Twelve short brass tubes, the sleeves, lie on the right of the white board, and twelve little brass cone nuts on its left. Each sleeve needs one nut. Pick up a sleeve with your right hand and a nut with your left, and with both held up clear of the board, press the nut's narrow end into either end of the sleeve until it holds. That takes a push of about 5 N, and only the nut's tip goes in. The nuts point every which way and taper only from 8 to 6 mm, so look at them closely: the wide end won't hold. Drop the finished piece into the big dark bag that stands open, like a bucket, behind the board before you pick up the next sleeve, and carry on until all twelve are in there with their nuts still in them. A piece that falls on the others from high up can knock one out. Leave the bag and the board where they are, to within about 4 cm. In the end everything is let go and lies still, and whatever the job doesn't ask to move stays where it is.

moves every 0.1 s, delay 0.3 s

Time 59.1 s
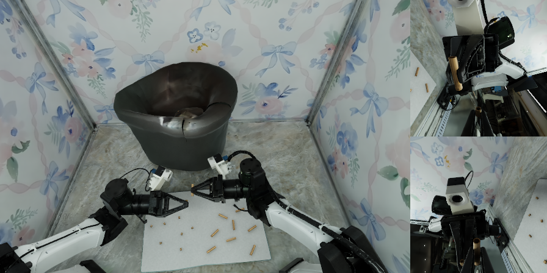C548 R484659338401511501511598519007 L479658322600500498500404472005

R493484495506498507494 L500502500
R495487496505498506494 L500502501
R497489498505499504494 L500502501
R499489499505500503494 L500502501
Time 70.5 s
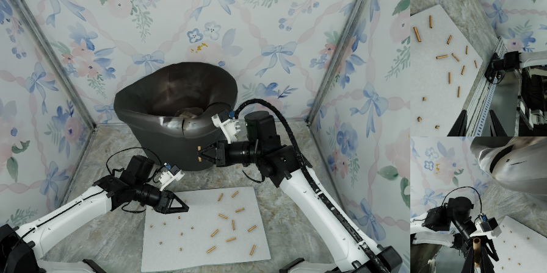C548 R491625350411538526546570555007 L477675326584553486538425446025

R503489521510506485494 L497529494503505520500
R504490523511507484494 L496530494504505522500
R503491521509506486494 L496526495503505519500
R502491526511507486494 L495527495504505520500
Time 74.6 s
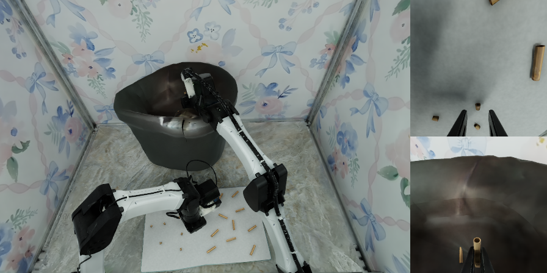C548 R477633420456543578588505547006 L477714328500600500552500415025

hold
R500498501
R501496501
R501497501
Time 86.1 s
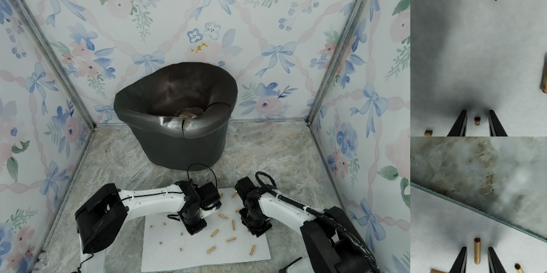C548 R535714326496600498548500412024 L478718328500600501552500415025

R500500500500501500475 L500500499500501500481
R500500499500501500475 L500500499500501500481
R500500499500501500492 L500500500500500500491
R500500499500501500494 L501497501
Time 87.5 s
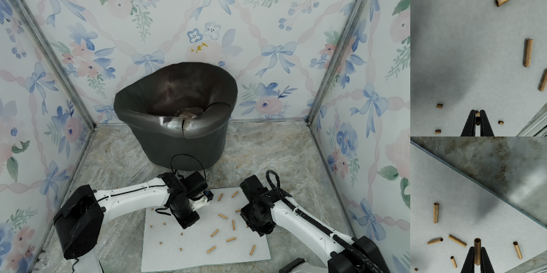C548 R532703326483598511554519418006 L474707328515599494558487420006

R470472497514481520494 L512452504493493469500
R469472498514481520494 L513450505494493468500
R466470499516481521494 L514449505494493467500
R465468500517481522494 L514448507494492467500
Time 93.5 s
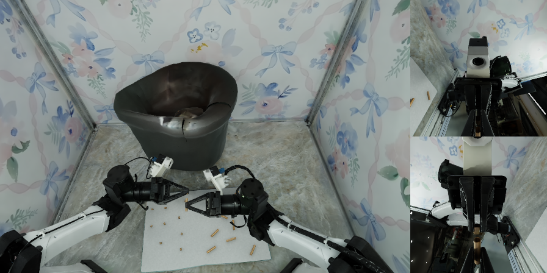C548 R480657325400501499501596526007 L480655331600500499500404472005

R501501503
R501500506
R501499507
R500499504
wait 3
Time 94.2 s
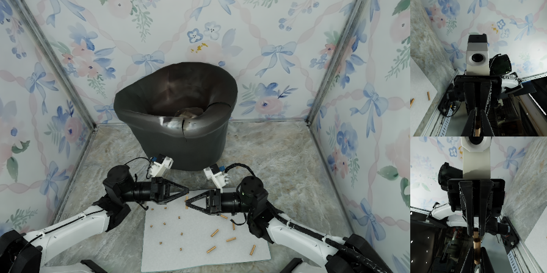C548 R481656326400502499501597526007 L480655332600500499500404472005

hold
R502495513502507501494 L500505488498507502500
R505489525504513503494 L501509476496513503500
R508482536506519504494 L500512464494519503500
R512476546508525506494 L499515453493525504500
R511477544508524506494 L498514455493524503500
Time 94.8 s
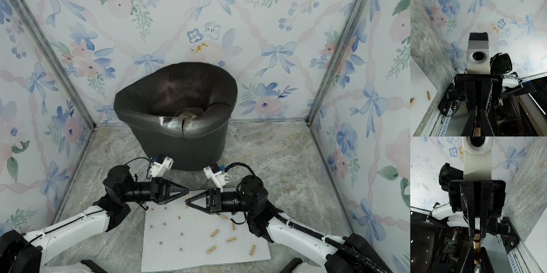C548 R481656327400502499501596526007 L480655331600501499500404472005

R511477543507524506494 L498514456493524503500
R511477543507524506494 L498514456493523503500
R508482534506518504494 L499511465495518502500
R505486526505514503494 L499509473496514501500
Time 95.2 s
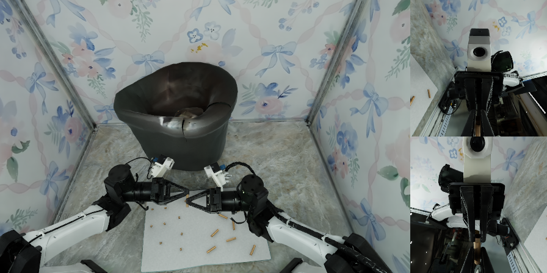C548 R481656328400502500502596526007 L480655331600501498501404473005

R503489521504510503494 L499507478497510501500
R503491516503508502494 L499506482498508501500
R502493513502506502494 L499504486498506500500
R501494509501505501494 L499503489499505500500
R501496507501503501494 L499502491499503500500
R500497504501502501494 L499501494499502500500
R500498502500501500494 L498500497500501499500
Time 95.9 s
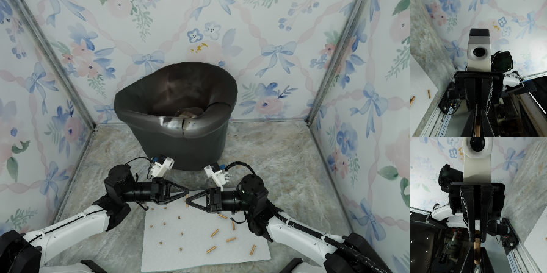C548 R481656328400502499501596527007 L480655331600501498501404472005

R499500499500500500494 L498500499500499499500
R499500497499499500494 L498499501
R499500497
R499500498
R499500498
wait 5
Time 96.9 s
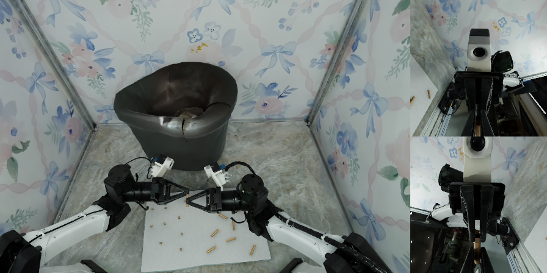C548 R481656328400502499501596527007 L480655331600501498501404473005

hold
hold
L500501499501499500520
L500501499500499500520
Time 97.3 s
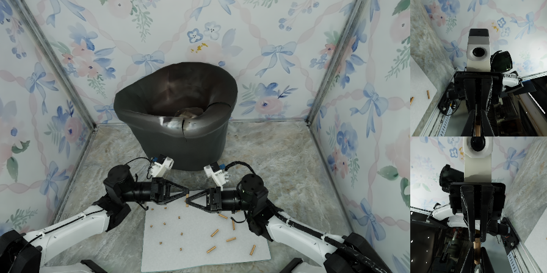C548 R481656328400501499501596526007 L480655331600501498500404472005

L500501500500500500513
hold
hold
L501502500
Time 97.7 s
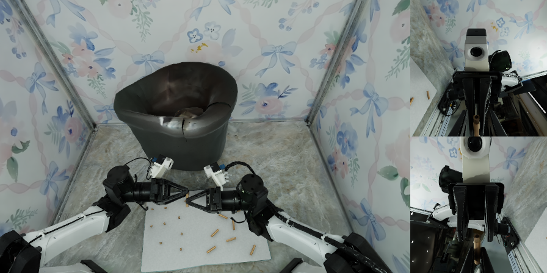C548 R481656328400502499501597525007 L480654331600500498499404471024

R512492504506502494494 L490507499498498507500
R523484509511504489494 L479511498496497513500
R523480508512504490494 L479510498497497513500
R520475512514504487494 L482515495496497517500
R514483514512504482494 L487524491494498521500
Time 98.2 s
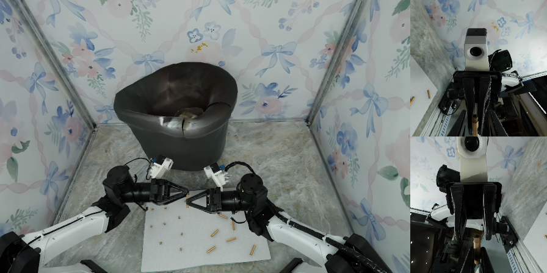C548 R482656328400505500505596526006 L478655331600502499502404472025

R510492512508503484494 L490524492494498518500
R510490516510504484494 L492526491495497519500
R508493520509505481494 L494530490494496521500
R507492519508505484494 L496523492496497518500
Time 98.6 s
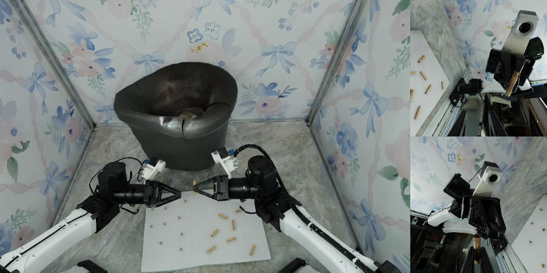C548 R487643332401513507515590541006 L473658330599517503517405475025

R507485521511506484494 L498522490497497519500
R507486522512506482494 L498523489497496520500
R505488522510506485494 L499519491497496517500
R504484523512506484494 L498521492497495518500
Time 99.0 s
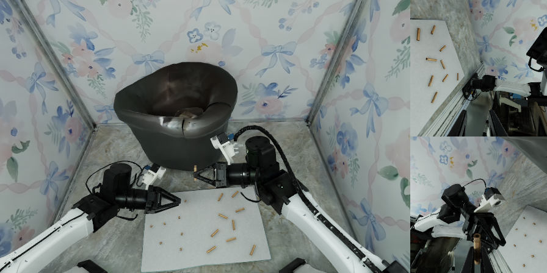C548 R488635338404526514529582549007 L472666327594534505534408481025

R504485524512507483494 L498522492497494520500
R503485523510506485494 L499519493498495518500
R501483524512506484494 L498521493496494519500
R501484525512506483494 L497525494495493520500
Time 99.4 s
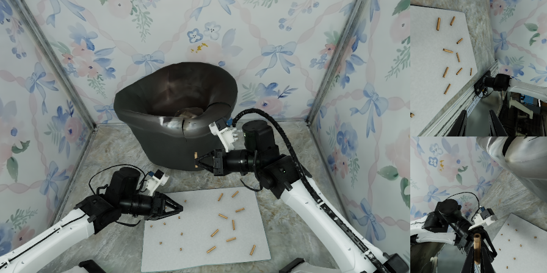C548 R489627345410536524543571556007 L472673324587550506550415486025

R500486523511505485494 L497523493495494518500
R500487527512506485494 L496523493495493519500
R500488530512507484494 L494523493495492520500
R499488529511507486494 L495520494495493518500
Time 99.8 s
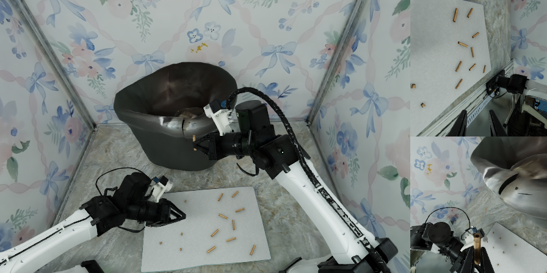C548 R488618353417543535555556561007 L473679320577564508564424488025

R498489533512507487494 L493521493495493519500
R498492536512508487494 L492521492495493520500
R496491538513508488494 L492520491496493519500
R494495541513508490494 L490521491496493519500
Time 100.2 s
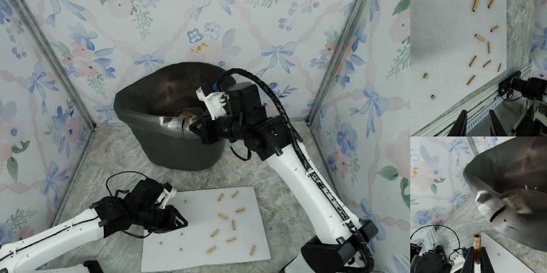C548 R486611362425547546565541564007 L473685317565576508576436494025

R493499542513508491494 L488521491496492520500
R492499545514508492494 L489521491495493520500
R489500548515508495494 L488521491495493520500
R487501548515508496494 L487521490496493520500
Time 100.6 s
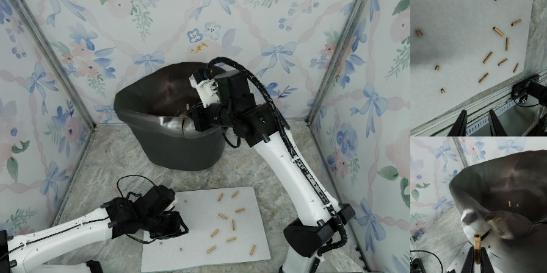C548 R484608373433548557573527562007 L473692314551585507586449499025

R486501548515507498494 L486521489496493521500
R484503547514506499494 L486522490496493521500
R483505546513505499494 L486523491496492521500
R483506544512505499494 L485523491496492521500
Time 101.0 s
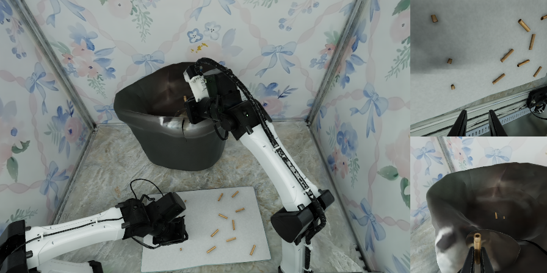C548 R481611385442546567579516559007 L471698310536593506593464504025

R483509542510504500494 L485524492496493521500
R483512539509503500494 L485526494496493521500
R483514535507503500494 L486525495497494520500
R487508527506502500494 L487518496498495517500
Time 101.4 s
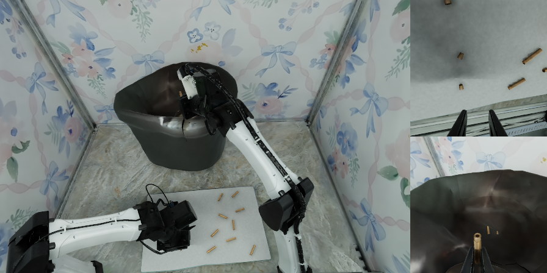C548 R476617398446542573583509556007 L471705308521598504597479510025

R489507522505501500494 L488508497499497512500
R491505517504501500494 L488501498499498508500
R491506516504501500494 L488500498499498507500
R491507515503500500494 L488500498499499507500
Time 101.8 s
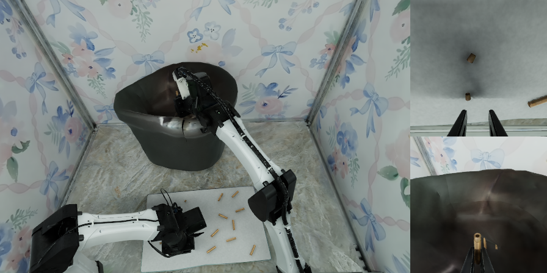C548 R471624408449541576584506554007 L470713306507600501599493514025

R492509514 L488500498499499507500
R492508512 L488500498499499507500
R494507510 L489500498499499506500
R494505510 L492501498499499505500
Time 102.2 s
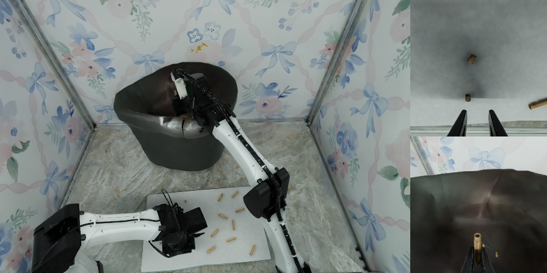C548 R469626411450540576585505553007 L470713306506600502599494515025

R494504510 L494501498499500504500
R494504511 L497501499
R495503509
R496501507
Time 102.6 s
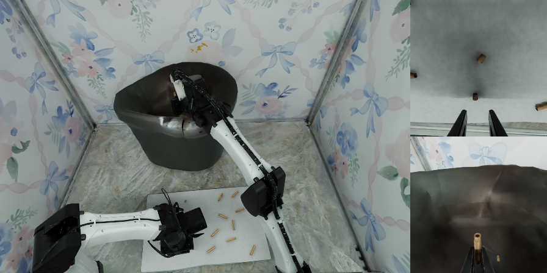C548 R468629413450541576585505553007 L467713306502600501599498516025

R497499506
R497498505
R497498505
R497498505
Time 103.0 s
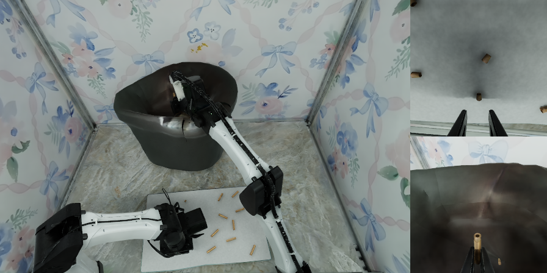C548 R467631414450541576585505553007 L467713306500600500599500516025

R498499505
R498501503
R499501502
hold
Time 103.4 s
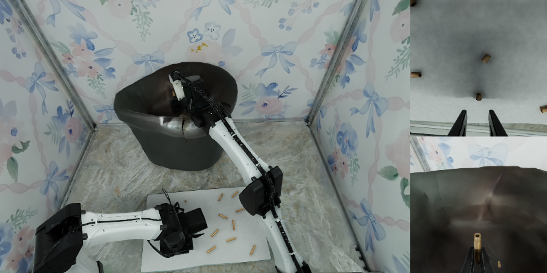C548 R467630415449539577584504553007 L467713306500600501599500516025

hold
hold
hold
hold
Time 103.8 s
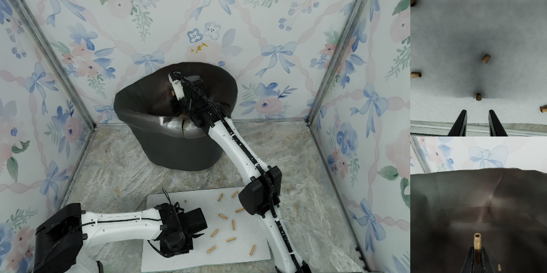C548 R466630415449539577584504554007 L467713306500600501599500516025

hold
hold
hold
hold
hold
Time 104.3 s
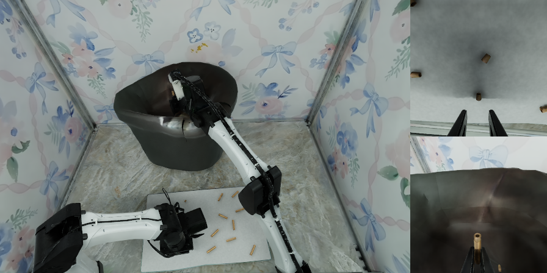C548 R466630415449538577584504554007 L467713306500600501599500516025

R501501500499501499519
R501501500499501499519
R501502499499501499515
R501505499
R501506499
R501504499
R504489494501500501500
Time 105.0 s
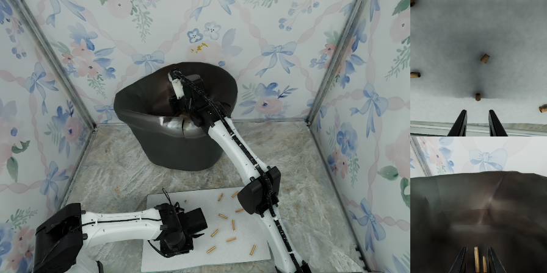C548 R466629416449538577584504554024 L467713306500600501599500516025

R507472488504500503500
R511454482507500505500
R511445482510500506500
R516434475510500507500
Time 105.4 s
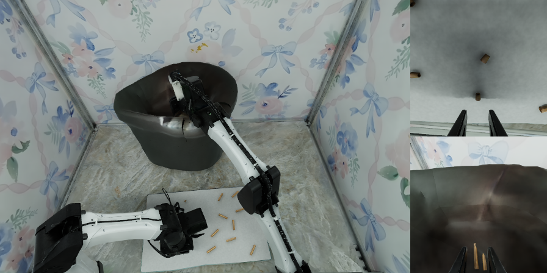C548 R466633416450541577585504553024 L467713306500600501599500516025

R519436470509500506500
R521442465506500504500
R516456473505500503500
R517464470502500502500
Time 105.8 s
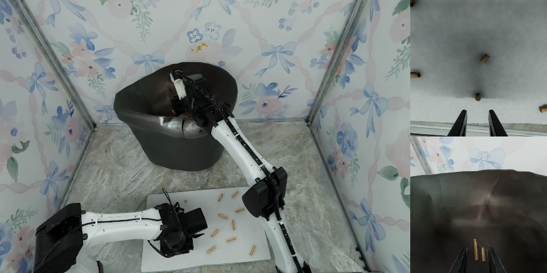C548 R469626411450539577585504553024 L467713306500600501599500516025

R519476465499499499500
R521480459496499498500
R524476453496499498500
R524473450497499498500
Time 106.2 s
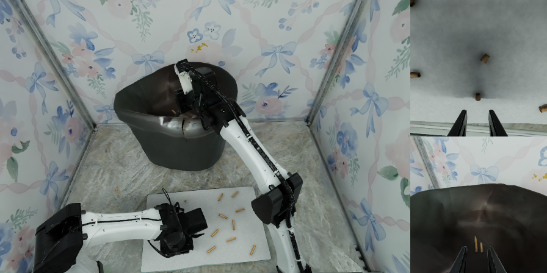C548 R475615404449535579585504553024 L467713306500600501599500516025

R524478450496498497500
R524486451494499497500
R524494452492499496500
R523500452491500496500
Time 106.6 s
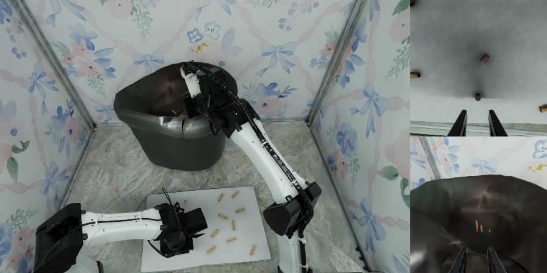C548 R481611392450542576585503553024 L467713306500600501599500516025

R523504452491501496500
R525507453491503497500
R525508454491504498500
R525510456491506500500
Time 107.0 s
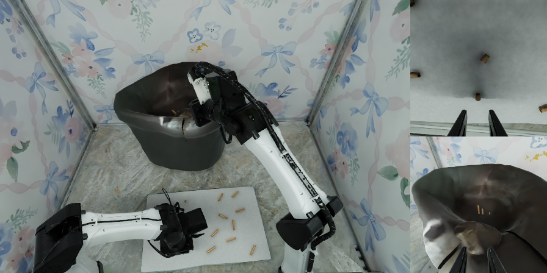C548 R488609380452550572584503554024 L467713306500600501599500516025

R525512458491507500500
R525514459491508500500
R524515461491509501500
R524517462491509501500
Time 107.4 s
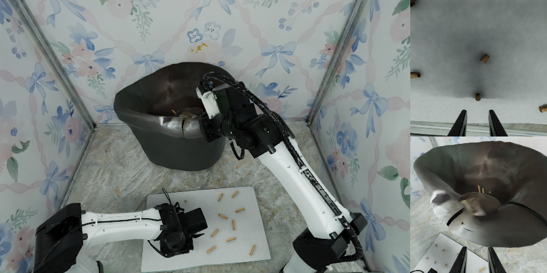C548 R495614367457559568586505551024 L467713306500600501599500516025

R524518463490510501500
R525520464490511502500
R525521464490511502500
R525523465490511501500
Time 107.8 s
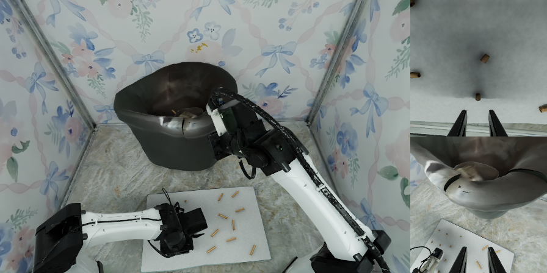C548 R501621356462566565590508544024 L467713306500600501599500516025

R524522466491512501500
R523524466491512501500
R523526467491513501500
R524526468491513502500
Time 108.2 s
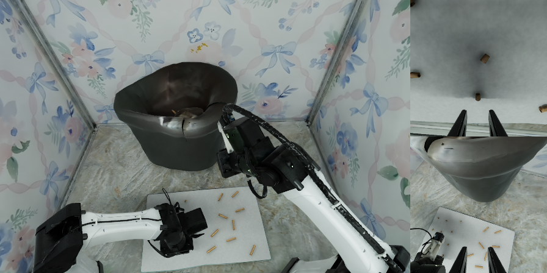C548 R508629345468573560593512535024 L467713306500600501599500516025

R524526469491514502500
R524526469490514501500
R523527469490514501500
R524529470490514501500
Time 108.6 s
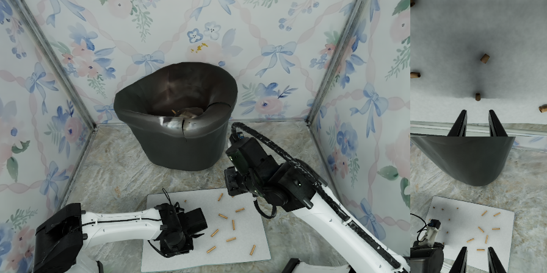C548 R513638336475579555596514524024 L467713306500600501599500516025

R524531470490514500500
R524531470490515500500
R522531471489515500500
R522532472489515500500
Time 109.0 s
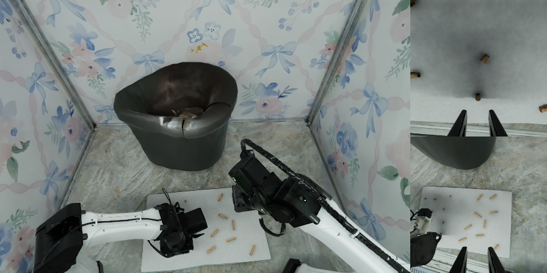C548 R519648327480585549598516512024 L467713306500600501599500516025

R521534474489516500500 L500504500
R520536474488516500500 L500507500
R518536474488516501500 L499511500
R515538476486516501500 L498514499
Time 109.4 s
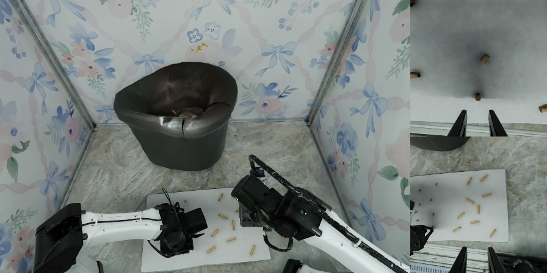C548 R525659319487590541599516498024 L467713306500600501599500516025

R512540478485516501500 L496516499
R509536482486515501500 L496515499
R505537487486515502500 L496511499
R501539492486516503500 L496507499
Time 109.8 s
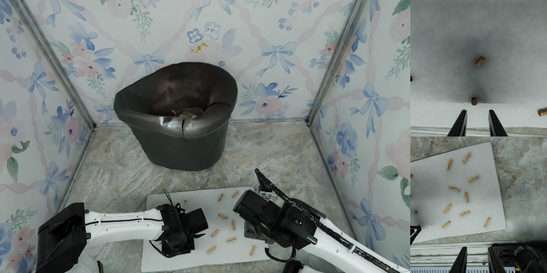C548 R530671312493595531598513482024 L468715306501600501599499516025

R499536494488515503500 L495506498
R497537495488514503500 L494505498
R495537496488514503500 L494505498
R496537496488514502500 L495504498
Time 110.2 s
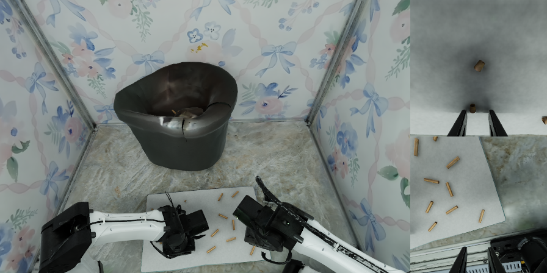C548 R532684309497598518594509467024 L468717307501600501599498516025

R496524497492510502500 L497502499
R496519498494507503500 L498501500
R497516499497506503500
R500519497496505502500
